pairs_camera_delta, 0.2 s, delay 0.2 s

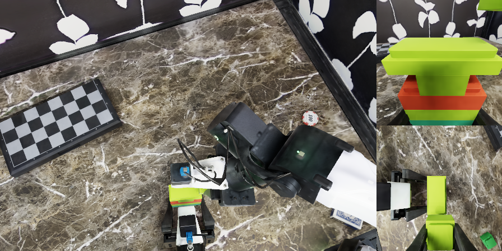R 39 110 603, -47 34 82, -7 -94 34, 31. L -5 165 700, -9 -87 49, 100 -9 3, 63. Camera 763, 0 -39 -92

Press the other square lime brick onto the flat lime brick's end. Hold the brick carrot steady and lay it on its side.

R: position x=-10 y=+8 z=+8 rotation rx=-1.4 ry=+1.6 rz=-0.6 grip=-31 | L: position x=+0 y=+0 z=+0 rotation rx=+0.0 ry=-0.1 rz=+0.0 grip=-41
